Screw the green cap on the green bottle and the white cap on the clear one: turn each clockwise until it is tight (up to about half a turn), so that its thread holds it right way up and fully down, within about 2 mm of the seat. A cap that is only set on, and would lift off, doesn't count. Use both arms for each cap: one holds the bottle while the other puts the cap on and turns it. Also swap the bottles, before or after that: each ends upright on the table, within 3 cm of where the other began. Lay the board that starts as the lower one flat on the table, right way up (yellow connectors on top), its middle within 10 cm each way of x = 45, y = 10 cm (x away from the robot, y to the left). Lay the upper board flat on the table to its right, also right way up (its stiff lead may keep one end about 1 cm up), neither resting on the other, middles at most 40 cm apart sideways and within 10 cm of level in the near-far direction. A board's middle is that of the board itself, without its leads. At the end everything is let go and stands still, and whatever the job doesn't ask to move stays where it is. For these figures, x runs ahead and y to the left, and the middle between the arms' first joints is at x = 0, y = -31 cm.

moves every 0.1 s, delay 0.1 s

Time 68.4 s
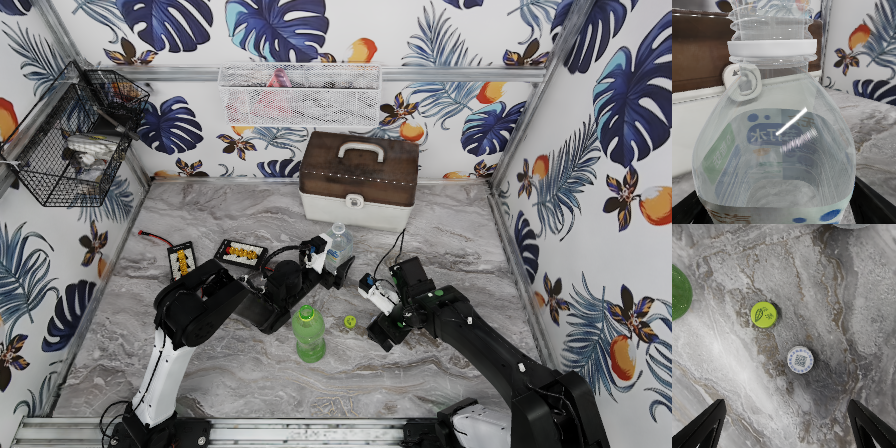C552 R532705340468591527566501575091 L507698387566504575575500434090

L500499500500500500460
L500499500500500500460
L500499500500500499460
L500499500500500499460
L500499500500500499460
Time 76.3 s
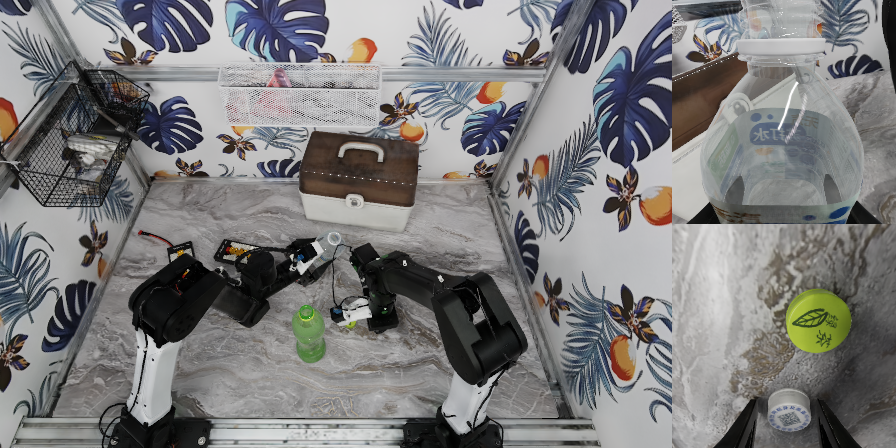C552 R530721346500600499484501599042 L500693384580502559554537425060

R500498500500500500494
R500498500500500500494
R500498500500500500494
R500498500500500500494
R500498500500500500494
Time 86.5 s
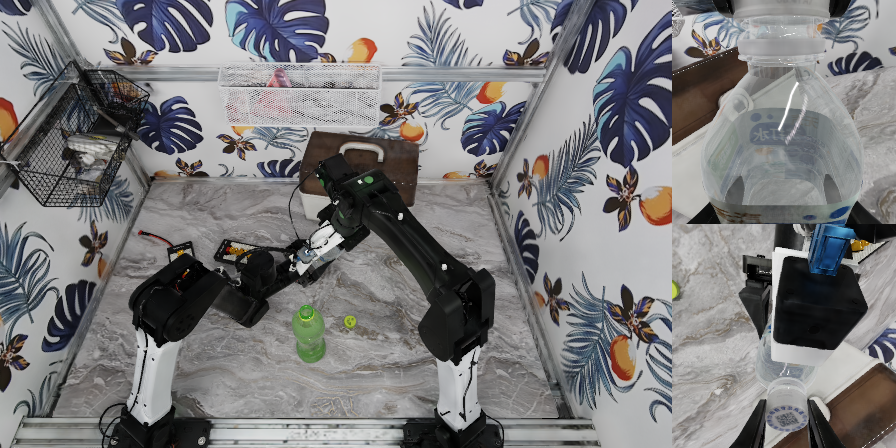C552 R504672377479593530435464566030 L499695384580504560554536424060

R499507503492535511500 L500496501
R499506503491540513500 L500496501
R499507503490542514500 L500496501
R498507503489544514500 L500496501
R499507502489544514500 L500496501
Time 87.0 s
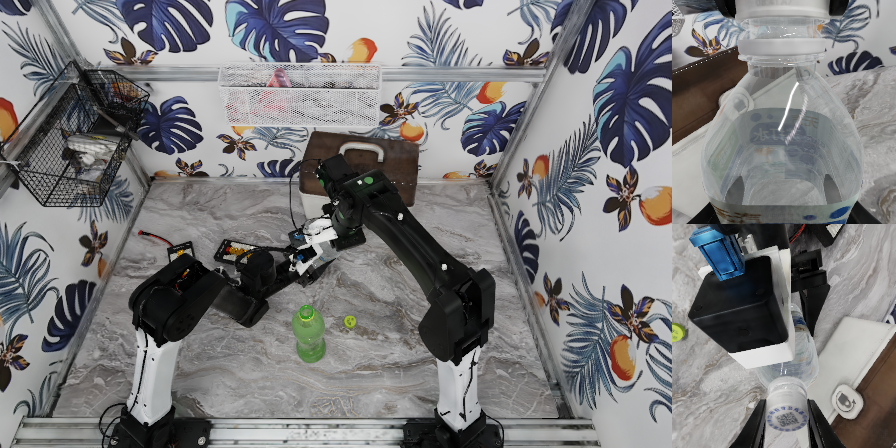C552 R504672377479593531471464589030 L499695384580504560555536424060

R499506502489544514500 L500497501
R500506502489545514500
R500506502489545514500
R500506502489545514500
R500506502489545514500
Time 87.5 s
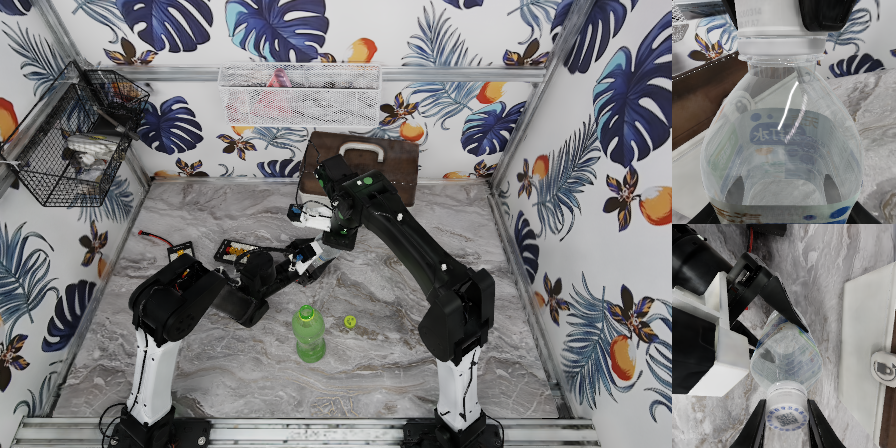C552 R503672377479593531525474593030 L499694384580502560555537425060

R500506503489545515500
R500506502489545515500
R500506502489545515500
R500506502488545514500
R500506502488545515500
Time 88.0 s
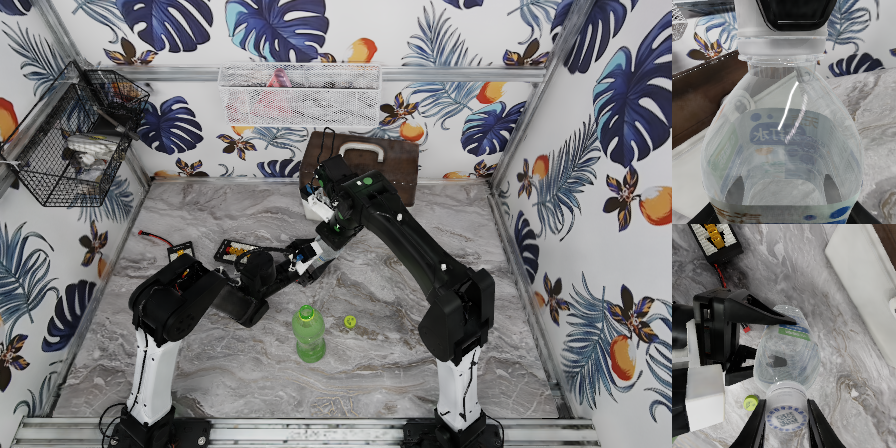C552 R503672376479593531572493569030 L499694384580503560555537425060

R500505502489545515500
R500505502489545515500
R499505502489545515500
R500505502487553518500
R499505502485562521500
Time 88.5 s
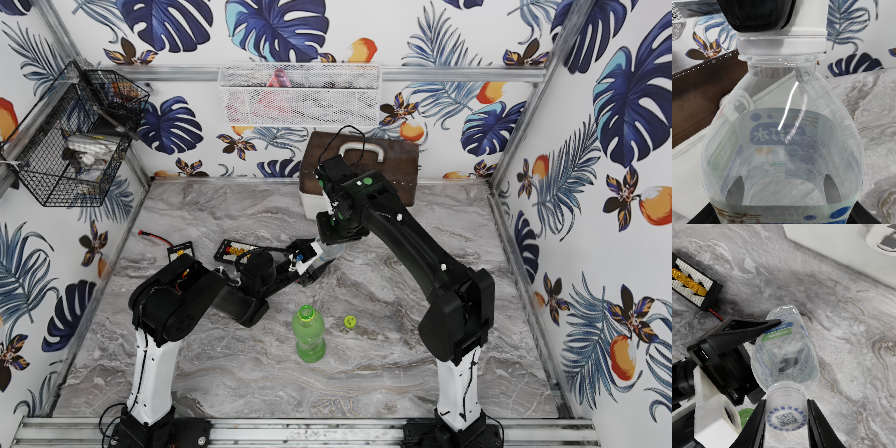C552 R503673376480593531596513524030 L499694384581503559554536424060

R499505502483571524500 L499499502
R499505503482576526500 L498498503
R499505503482577526500 L499499503
R499504503482579527500 L499499503
R500504505485568522500 L498499503
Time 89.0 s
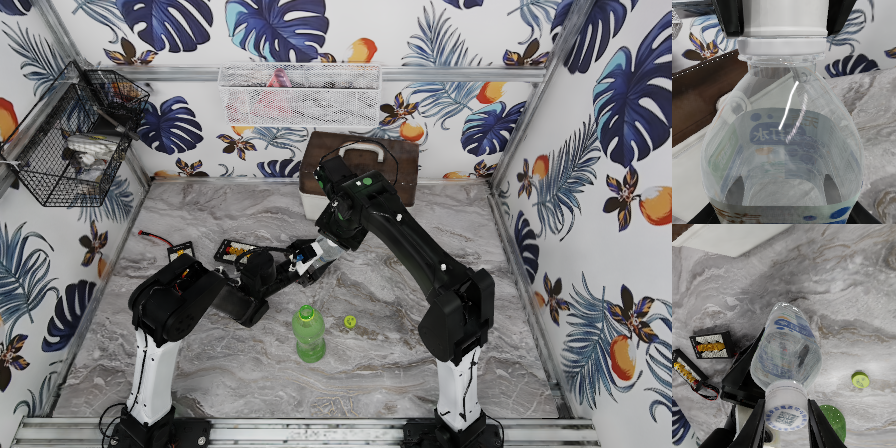C552 R503673375480593530578534448030 L500694384581503558553536424060

R500504505488554518500 L498500502
R501502504492537512500 L499500502
R502500504494524507500
R503498502496514504500
R504495501497509502500
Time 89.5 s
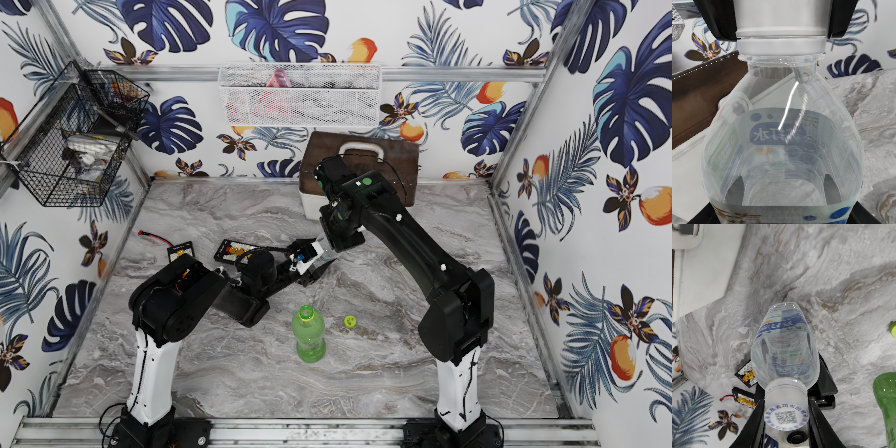C552 R502672375479593530537536414030 L500693384581503559554536424060

R504495500498506501500 L499502499
R505495500498505500500 L499504499
R505497500498505500500 L499506499
R505498500498504499500 L499507499
R505499501498504499500 L499508499
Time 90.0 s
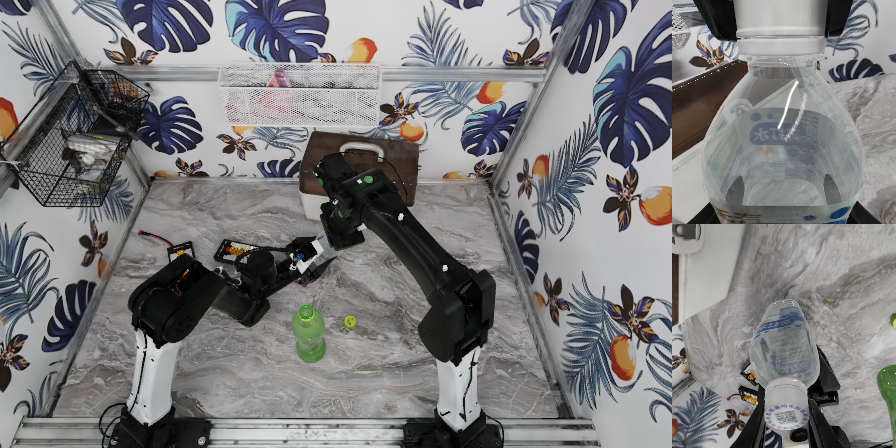C552 R502670375478593530534536413029 L500692384581501559555537425060

R505499501498504499500 L499508499
R505500501498504499500 L499509499
R505500501498504499500 L499509500
R505500501499504499500 L499509499
R504500501499503499500 L499509499
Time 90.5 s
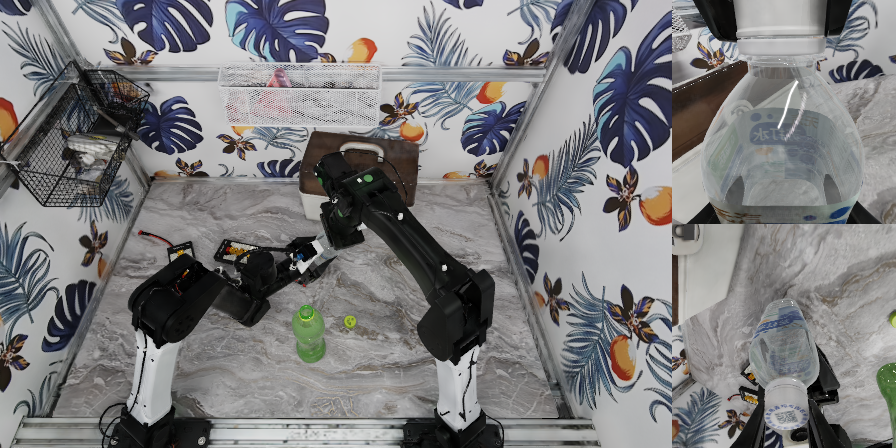C552 R502670375478593530533535412029 L500691384581500559555537425060

R503500501 L499509499
R503500501 L498509500
R502500500 L498509500
L499508500
L498508500
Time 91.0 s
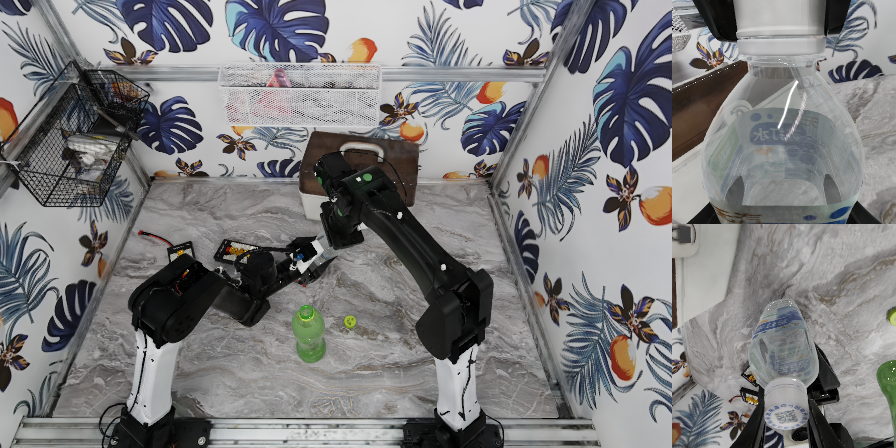C552 R502670375479593529531534411029 L500691384581500559555537425060

L498508500
L499508500
L498508500
L498507500
L499507500
L499507500
L499506500
L499506500
L499506500
L499506500
L499506500
L499506500
L499505500
L499505500
L499505501
L499505501
L499504501
L499504501
L499504501
L499504501
L499504501
L500503501
L499503501
L499502501
L500502501
L500502501
L500502500
R501499501501500500518 L500502500
R501499501501500500518 L499502501
R497498500500499502511 L501497500
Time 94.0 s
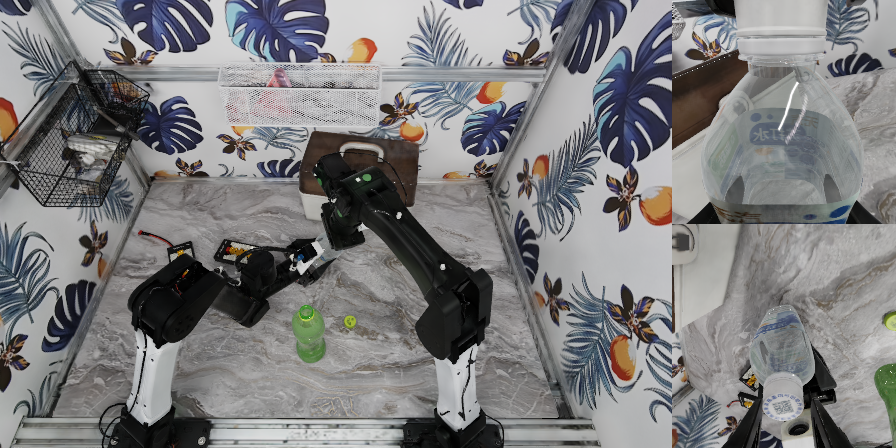C552 R504671375483594529531533411041 L498695385579506561555535424060

R489498499500497505500 L510483495506504496490
R487499499499497506500 L512483493506504496490
R488499499499498506500 L511483494506504496490
R489500499500499502500 L509483495506504496490
R491501501502501499500 L508484496506503496490
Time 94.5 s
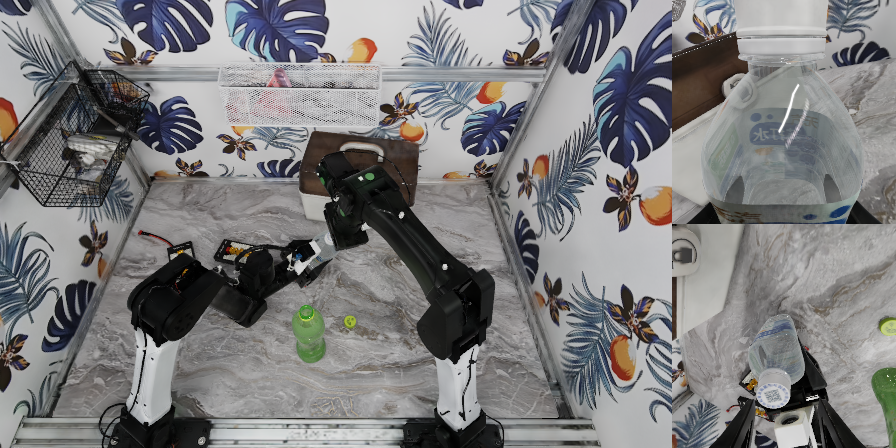C552 R505670375483594529531533411047 L497697385578507562556535425060

R493503502503503494500 L505485498505502497490
R494504503504505491500 L504488499504502497490
R497505505504506489500 L503492500502501498490
R499509506503506488500 L502495500
R502513505501506490500
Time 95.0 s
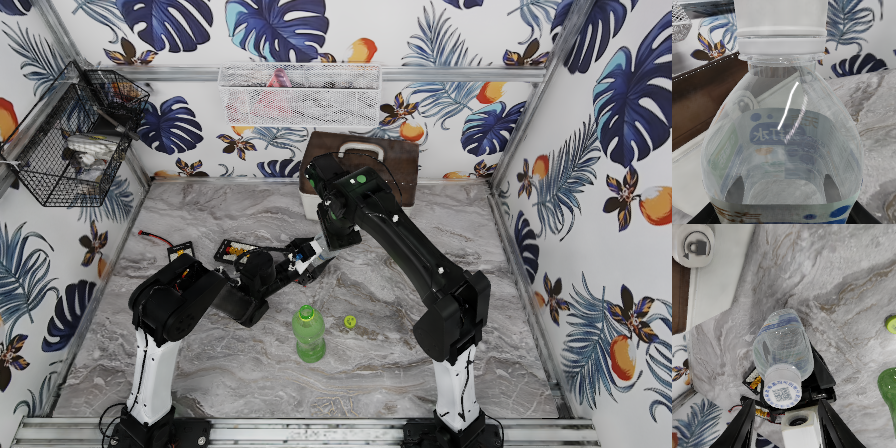C552 R502668375487593534532536412047 L499693385579502561556537426060

R502513504500505492500
R502510504500504495500
R501510504499503496500
R500510503499502496500
R499510503499502497500
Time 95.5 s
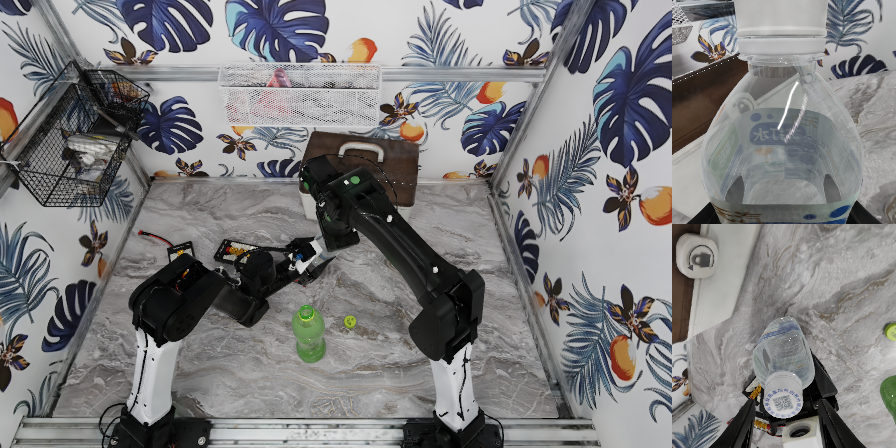C552 R503669375493593536531536412047 L499693385580502560556537426060

R499509502499502497500
R499505501
hold
hold
hold
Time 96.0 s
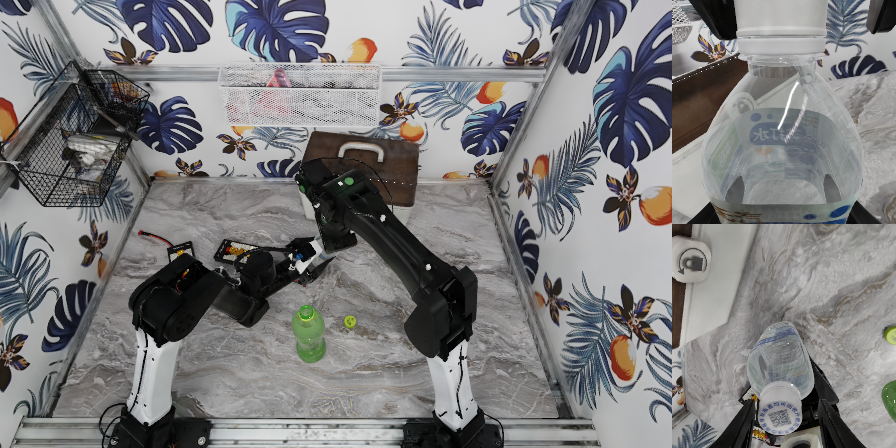C552 R503672376497594535530534411047 L499693385580502560556536425060

hold
R500500501
R499499502
R499499503
R500500503
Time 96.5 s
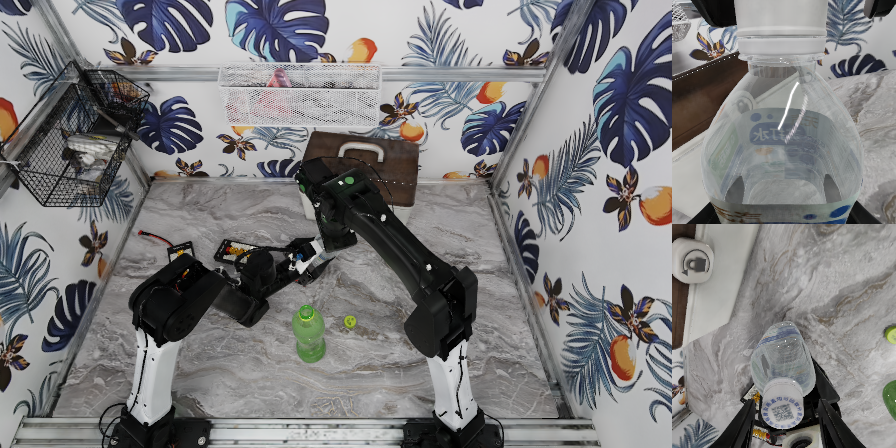C552 R502671376496593536530535411047 L499693385580502560556536425060

R501502502
R501503501
R501502501
R501502501
R501502501
hold
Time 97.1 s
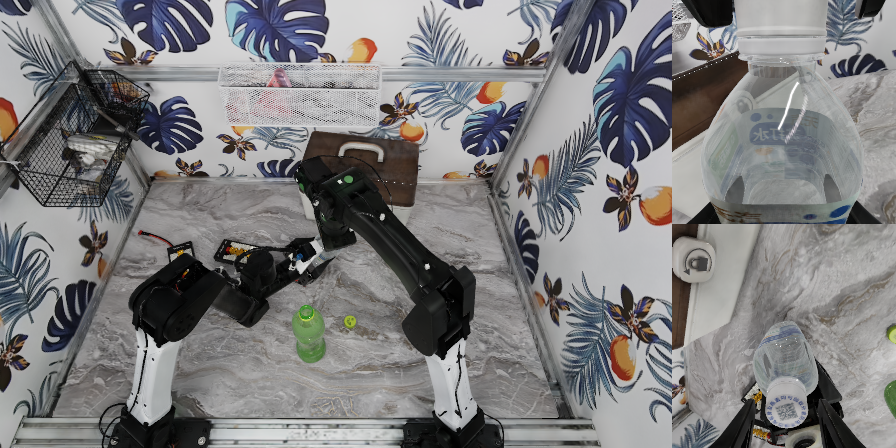C552 R502671377497593535530535411047 L499693385580502560556536425060

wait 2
R500501501
R501502501
R501503501
R501503501
R501504501
R501504500
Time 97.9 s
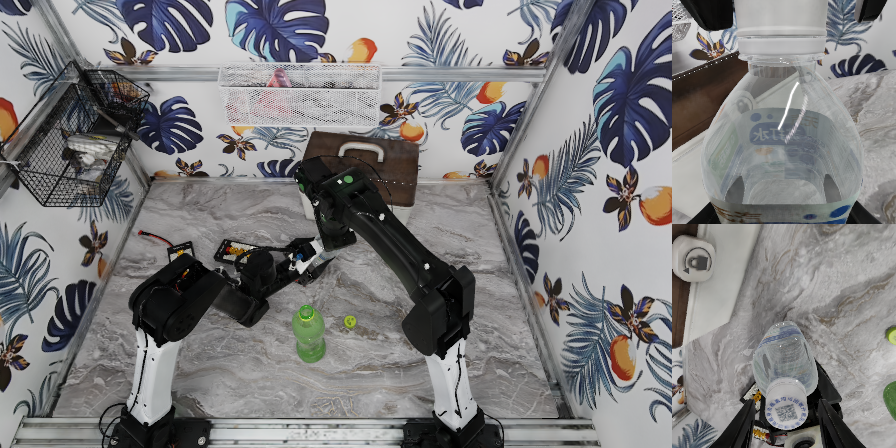C552 R502671377497594535531534411047 L499693385580502560556536425060

R501503500
R500502500
R500503500
R500502500
hold
hold
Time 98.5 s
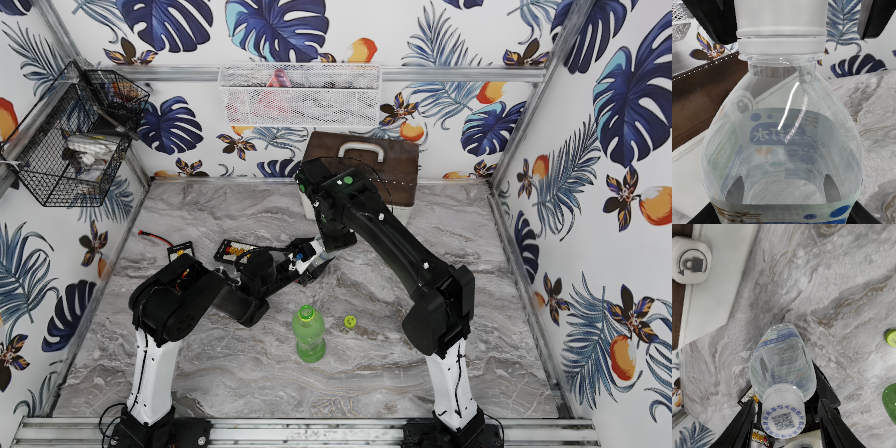C552 R503673377497594535531534411047 L499693385580502560556536425060

hold
R500499499500499501493
R500499499500499501493
R500499499500500500486
R500496499501500501486
R500496499501500501486
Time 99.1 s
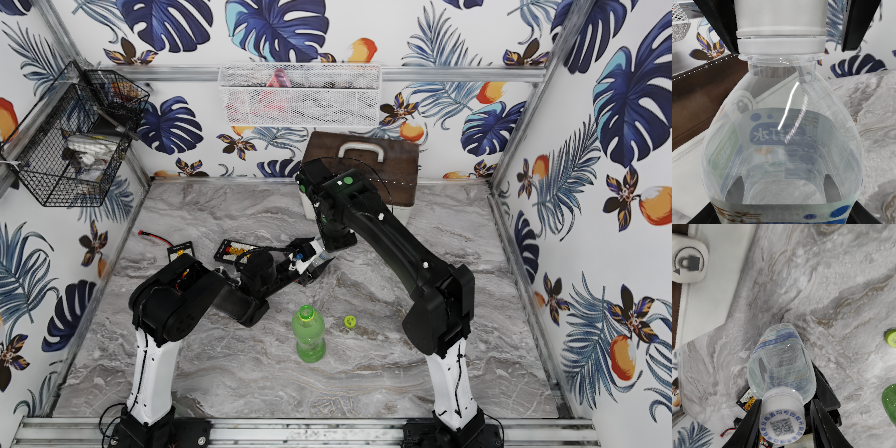C552 R503673377497594534531533411033 L499693385580502560556536425060

R501496499500500500486
R500496498500500500493
R500496499500500500493
R501496499500500500493
R501496499
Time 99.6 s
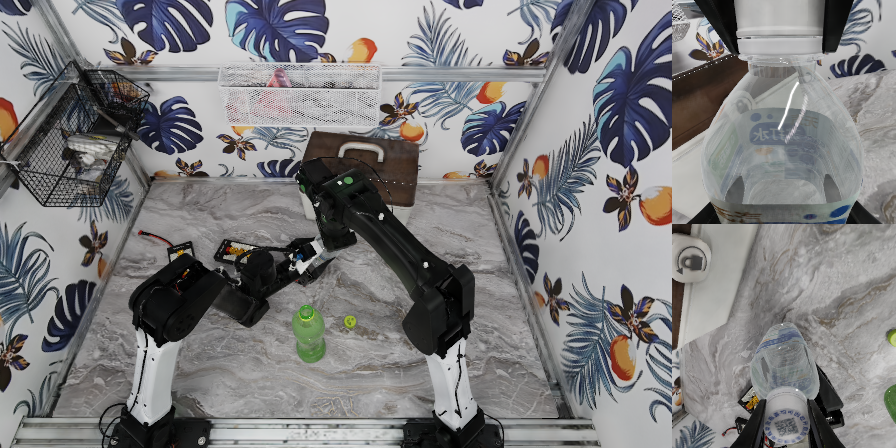C552 R502673377496594534531534411029 L499693385580502560556536425060

R500497499
R500497500
L499502500
L499503500
L499504500
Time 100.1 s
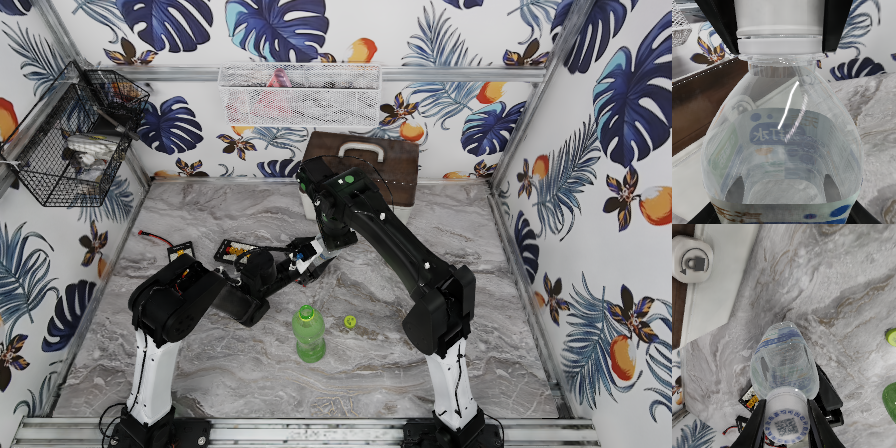C552 R503672377496594535531534411029 L500692385580501560556536425060

L499505500
L499505499
L499505499
L500505499
R499502501 L499505499
R499502501 L499505499
R499502501 L499505500499500501533
R500502501 L500505499499500501533
R499502501 L500504499499500501528
R499502500 L500503499
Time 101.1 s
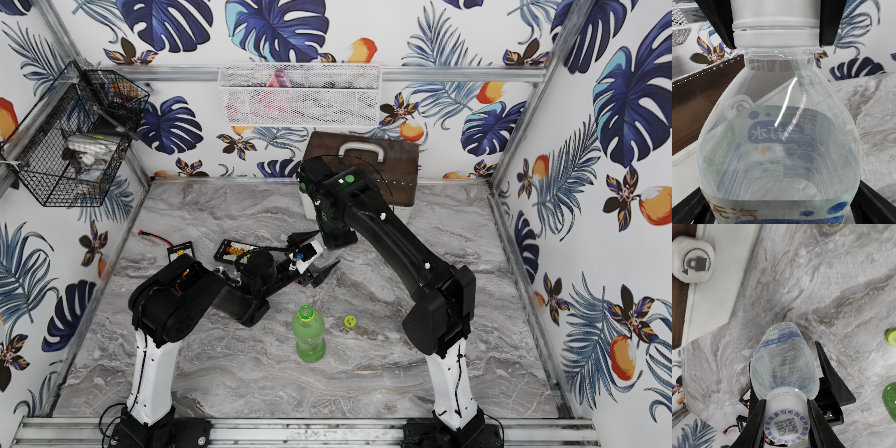C552 R503672377496594535531534411029 L499693384580501560555536425090

R499502500
R500502501
R500502501
R500502500
R500502500
R500503500
R501503500
R500503499
R500503499
R501503499
R501503500
R501502500
hold
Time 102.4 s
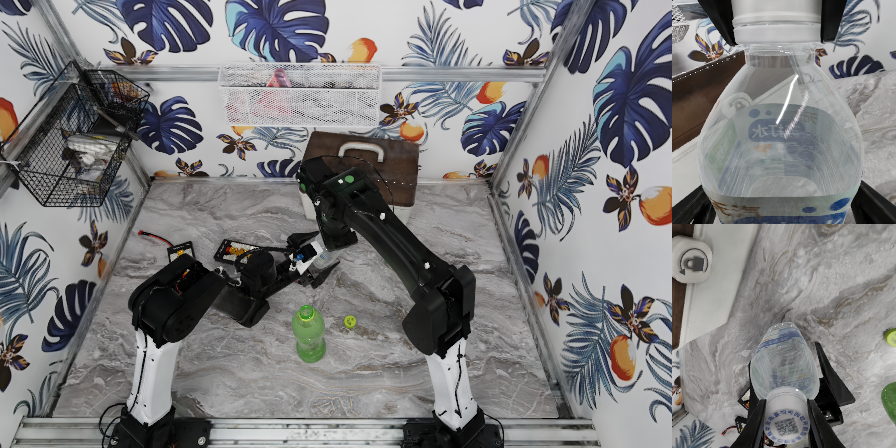C552 R503672377497594534531533411029 L499693384580502560555536425091

hold
R500500499 L493500495
R501499499500498500490 L486500490
R505496496500492498490 L477496484
R509492494500486497490 L470485483503499497500
R515484490500476495490 L466462487506496492500
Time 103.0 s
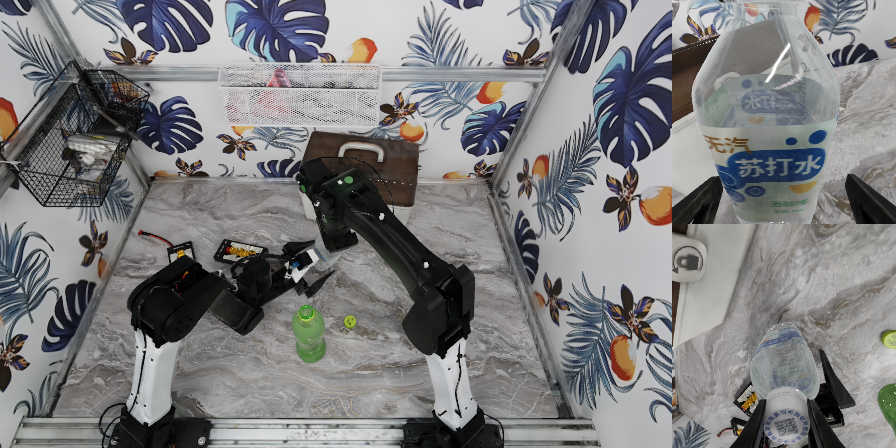C552 R503674376497595532535531411029 L495699380579508560555534423091

R520475486501468494490 L467446490509494488500
R522470482502460493490 L469430495508491483500
R522470478503455491490 L468422498506488479500
R518476475502453490490 L471417498501484476500
R514482475501451489490 L473417497497481475500
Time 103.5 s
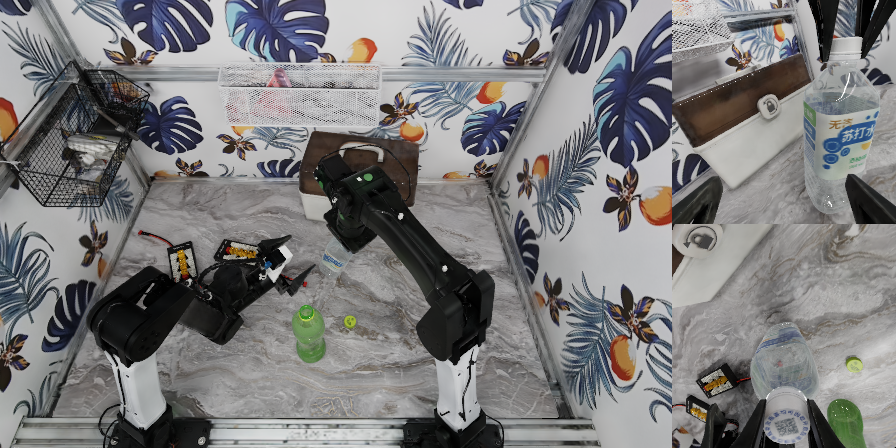C552 R511670372494595529567526431029 L483682376574494567566530431091

R509484472501451488490 L482423490490480475500
R506484470501451488490 L490434484483480476500
R503484468501451489490 L498448476476481479500
R501484467500451489490 L500457473471481482500
R496489469499452490490 L501470466469482486500
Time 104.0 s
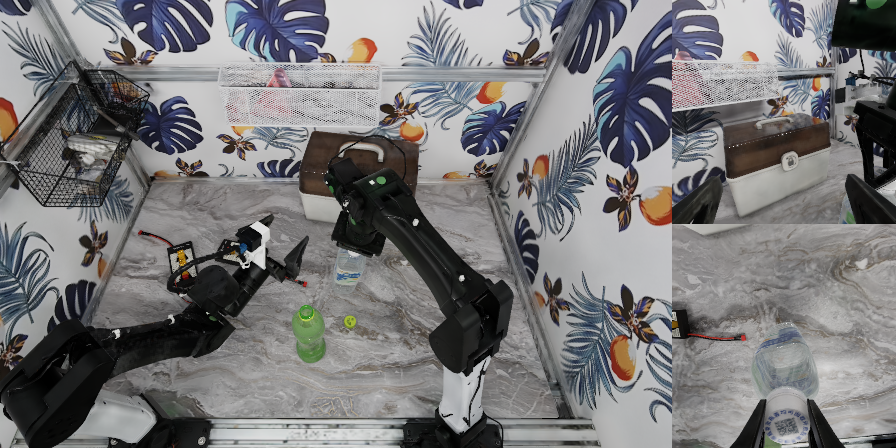C552 R515668364494597524596512477029 L481649367555480581583502444091

R494493472497453490490 L500483459468483490500
R494497478497459491490 L496505452470485497500
R495498482496464492490 L493518448473487501500
R495497488498475495490 L487529445479489505500
R496496493499484498490 L484531445485491506500
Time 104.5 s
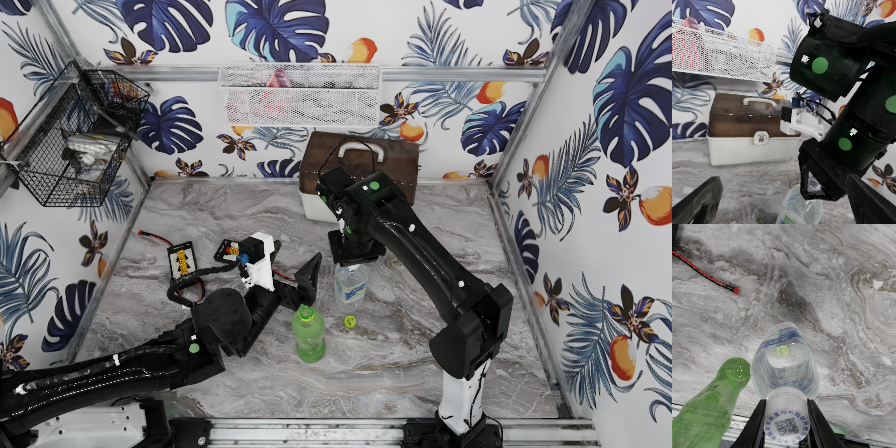C552 R513668357496599517597500524029 L487641344548501588585476454091

R497494495500491500490 L481535448490493507500
R497493496500494501490 L480542451494494508500
R497494497500496501490 L480553459498494510500
R496493497500497501490 L483557465501495511500
R496494498 L485560478505495509500
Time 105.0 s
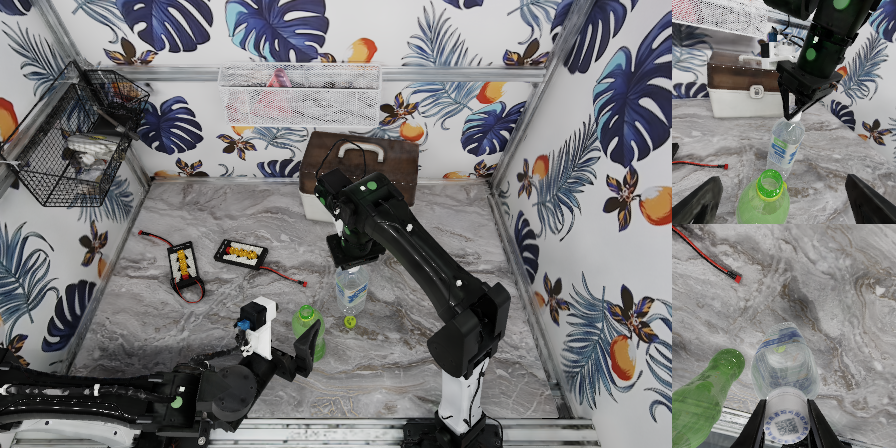C552 R513668356497599515594498533029 L486657320549515586587480454091

R497497498 L489560487507495508500
L494559498510495506500
L500552503511497502500
L504538507511498498500
L506523509510498493500
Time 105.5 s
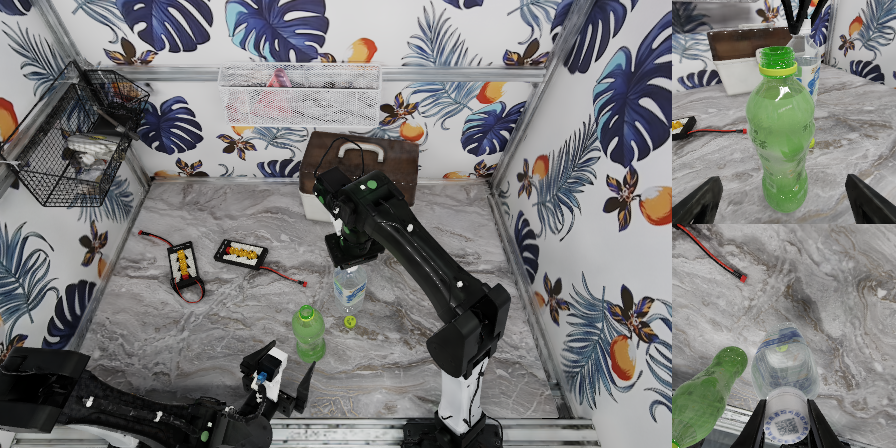C552 R512667355495599515594499535029 L483689315545516588589505454091

L507498508506498488500
L505483505503498486500
L503476503501499486500
L500483502501499491500
L499489502501499495500
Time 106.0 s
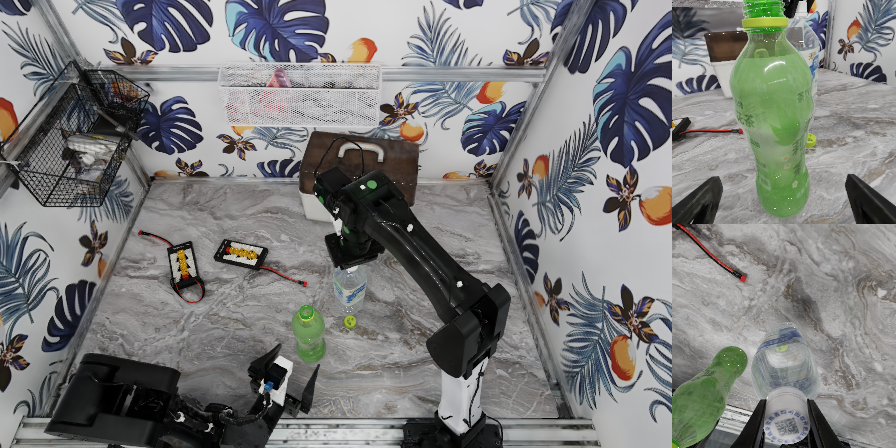C552 R512667355496599515594499535029 L485694317545508589589504454091

L498493502
L498497502
L498499502
L498499501
L499500501
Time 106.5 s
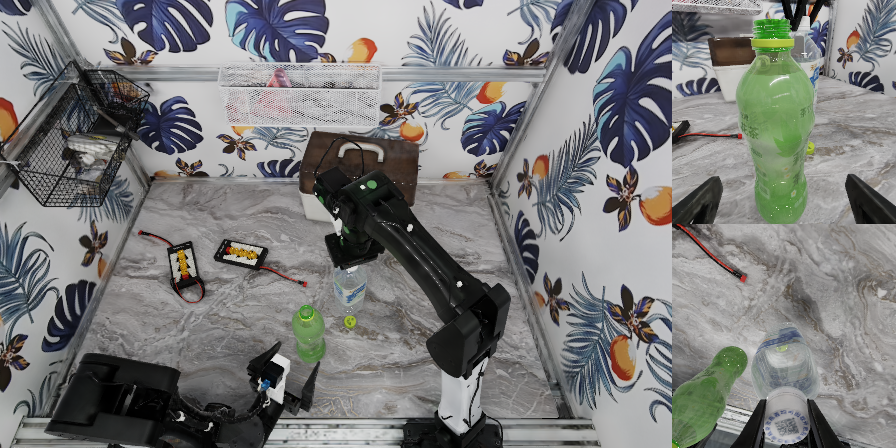C552 R512667355496599515594499535029 L485692317545506589589501455091

hold
hold
hold
L502505506
L504509513
L508513519
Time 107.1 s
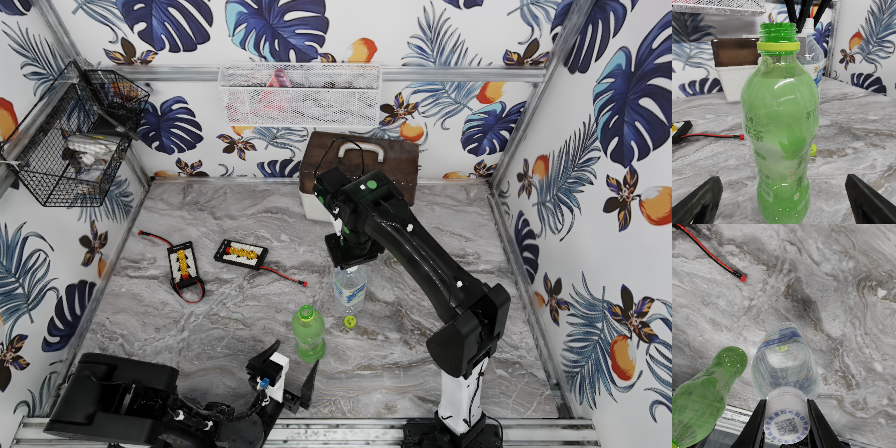C552 R512667355496599515594499535029 L484692319543505590590501457091

L513514519
L515509514500504499500
L518503510500505497500
L518501508500505496500
L516502507500505497500
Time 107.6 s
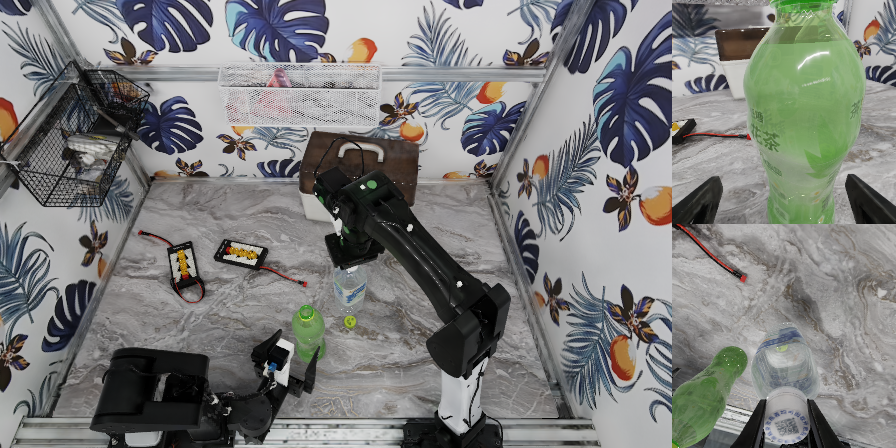C552 R512667355496599515594499535029 L485697327540507591591503459091

L515503507500504498500
L513503504500504499500
L513502504500504499500
L513502504500504499500
L513502506499504499500
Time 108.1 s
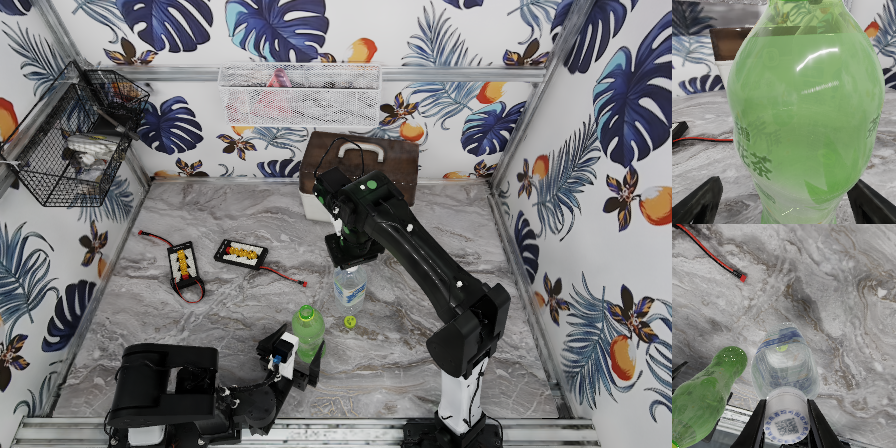C552 R512667355496599515594499535029 L487698330541506591591502459091

L512502503499504499500
L510503501500504499500
L509503498500503500500
L509503498
L508502498
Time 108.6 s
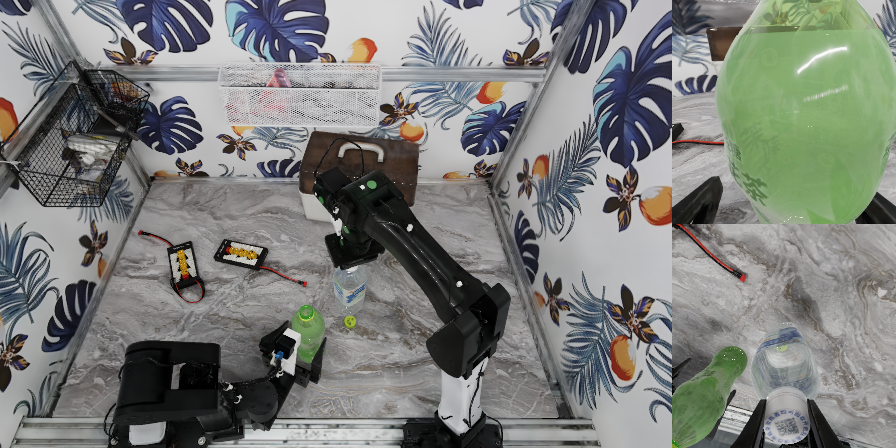C552 R512667355496599515594499535029 L488698331542506591591502458091

L508502498
L506502498
L505501498
L503500499
hold
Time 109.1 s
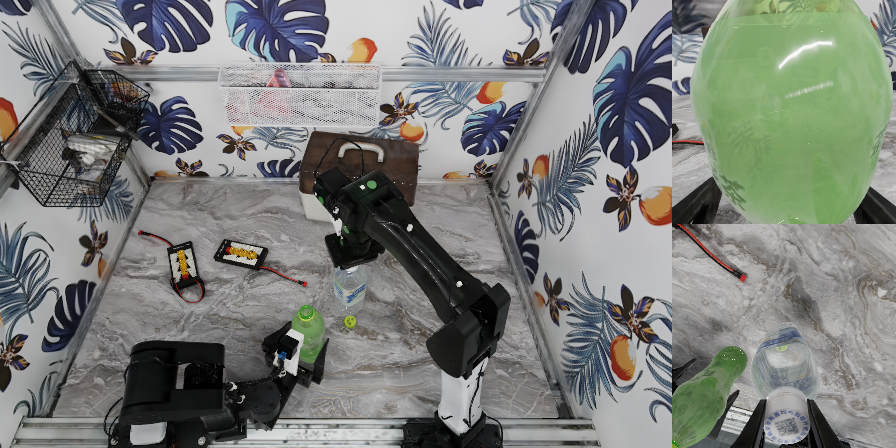C552 R512667355496599515594499535029 L490698331543506590590502457091

hold
hold
hold
L500500500500500500460
L500500500500500500460
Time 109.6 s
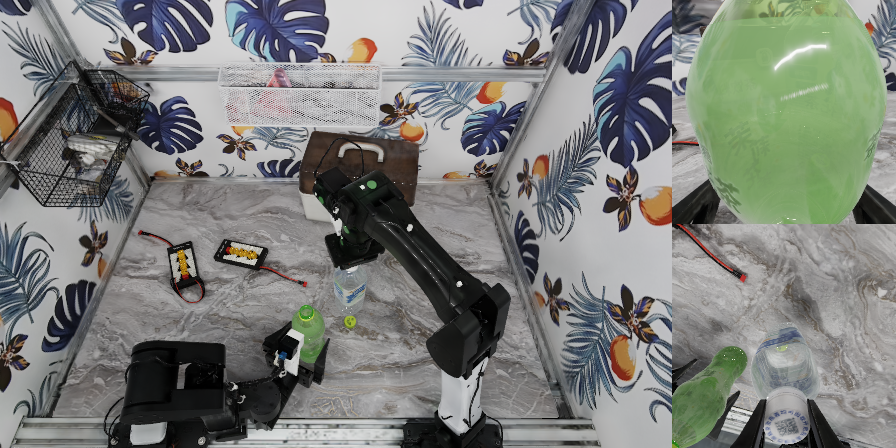C552 R512667355496599515594499535029 L490698331544506590590501456082

L500500500500500500460
L500500500500500500460
L500500500500500500460
L500500500500500500460
hold
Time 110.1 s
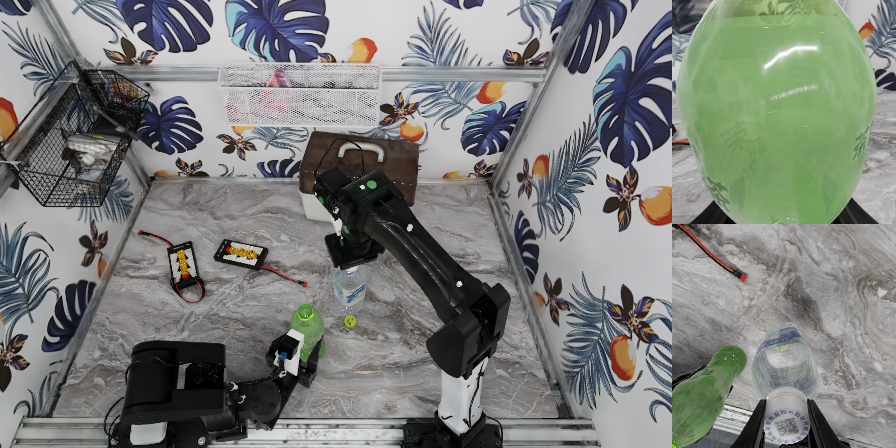C552 R512667355496599515594499535029 L490698331544506590590501456057

L500496500
L500491500
L500485500
L499479500
L500479500
L500483500
L500492500
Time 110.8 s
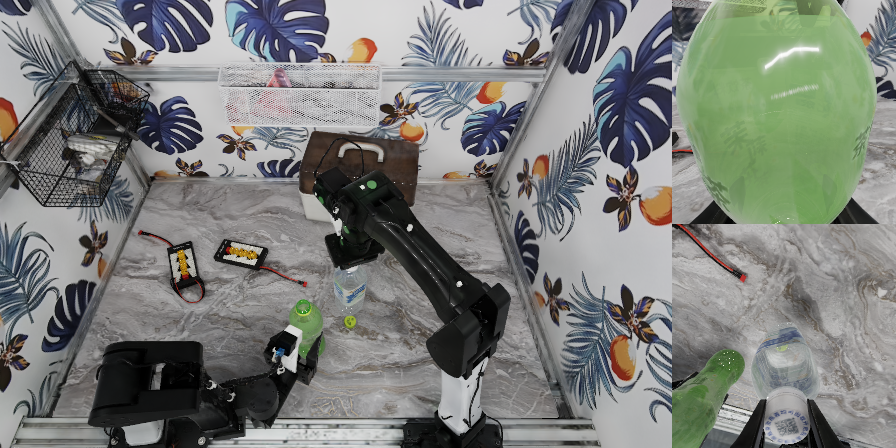C552 R512667355496599515594499535029 L490692331544505590590500456057

L499496500
L500498500
L500496500
L500495500
L500494500
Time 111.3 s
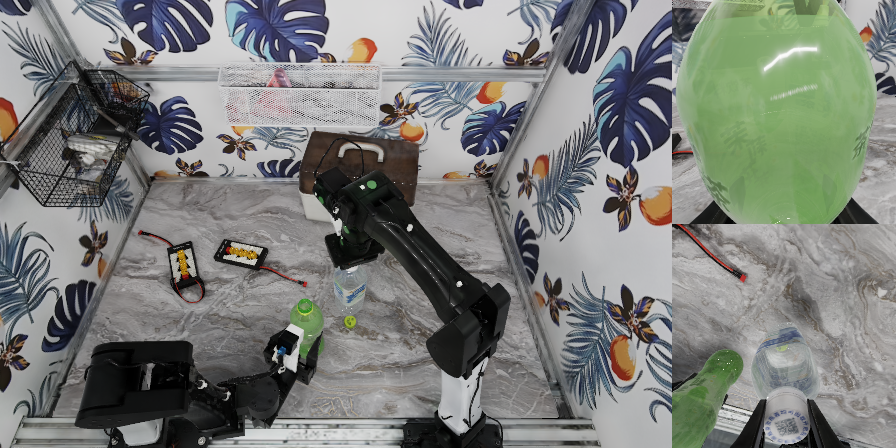C552 R512667355496599515594499535029 L490692331544507590590503456057

L500494500
L500496501
hold
hold
hold
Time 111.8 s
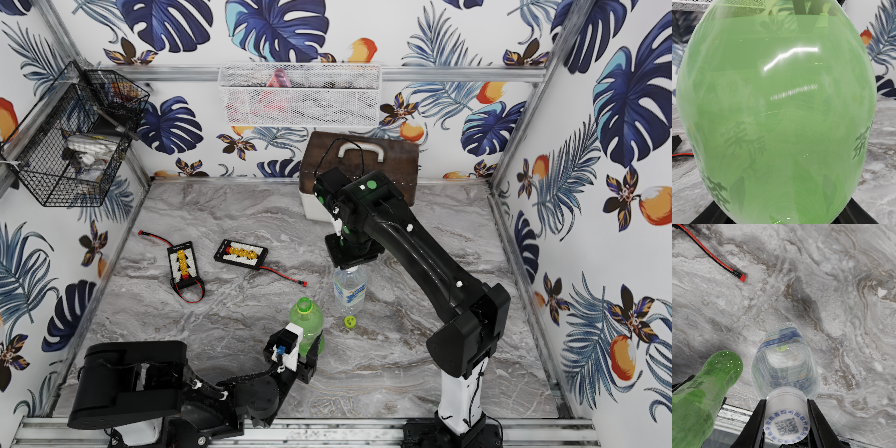C552 R512667355496599515594499535029 L490691331544506590590502456057

R498495487503500501490 L492497505501504505490
R496490475506499502490 L483495511503507509490
R491486457508499503490 L469494520506512517490
R488477448511501505490 L462499524508516523490
R479482448509503505490 L462507524508520529490
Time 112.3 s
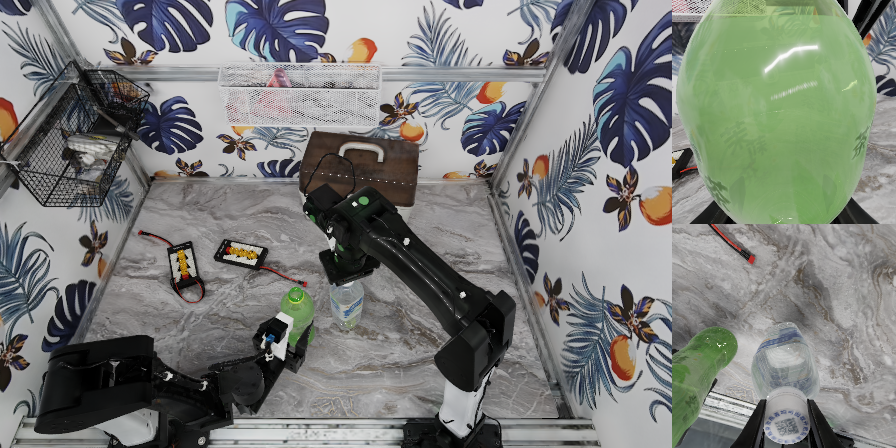C552 R509669345496599515592498539029 L483686337546506588588508453057

R472492451505505504490 L467513521508525533490
R465505466500506501490 L472524516507528535490
R462511478498507499490 L475534511506530536490
R466514495498508498490 L483540502503530532490
R471512504499507499490 L489538496502529527490
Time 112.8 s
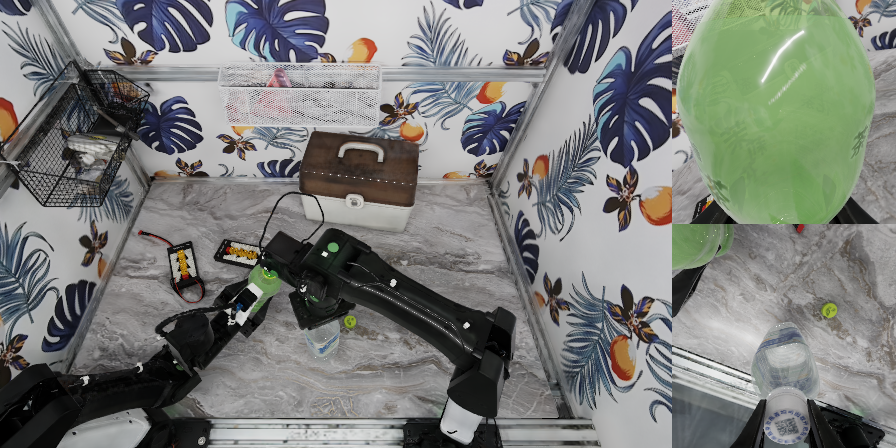C552 R496670326495599515592499540029 L462686353555513582572542445057

R484507508501506501490 L501526489502524517490
R492503508502504502490 L508517488501518510490
R496501506503502503490 L511508489501512504490
R499502505503502502490 L507504493500507502490
R500501504 L504503496500504501490
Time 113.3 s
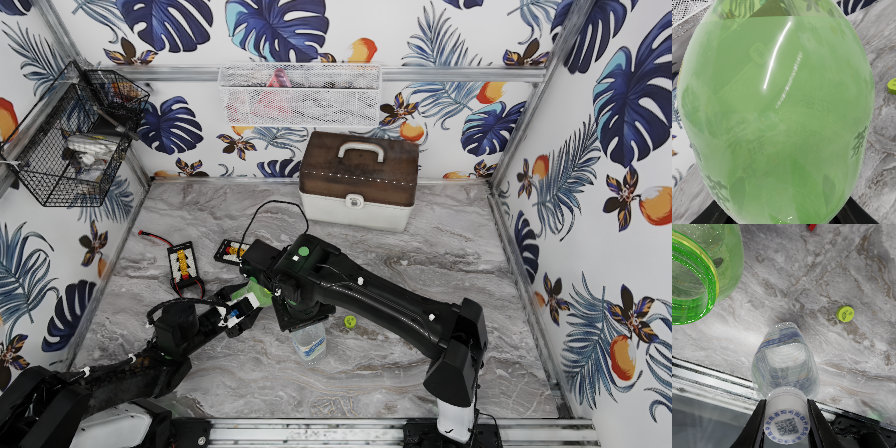C552 R490675327497599514593498536029 L460693352567523570551554433057

R501497504502501501490 L502503498
R501495504502501502490 L502502499
R501495504502501501490
R501495504502501502490
R501495504503501502490
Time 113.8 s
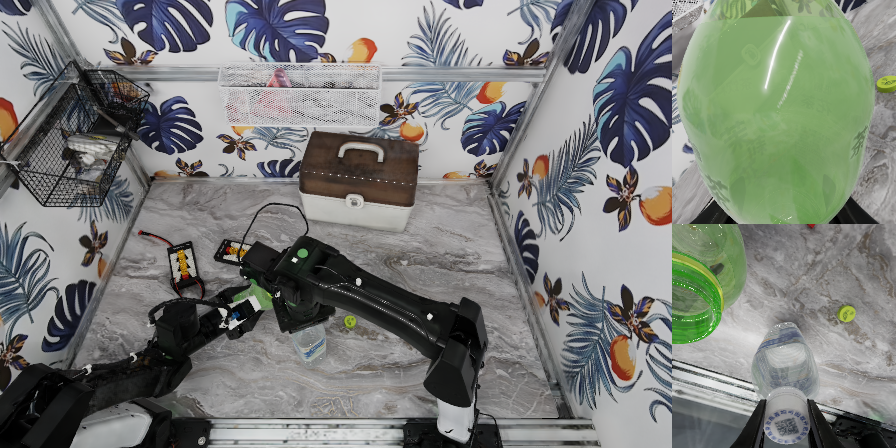C552 R490676327497599514593498536029 L461694351569524568549554431057

R501495504502501502490 L499498501
R501495503
R502495502
R503496500
R503496500
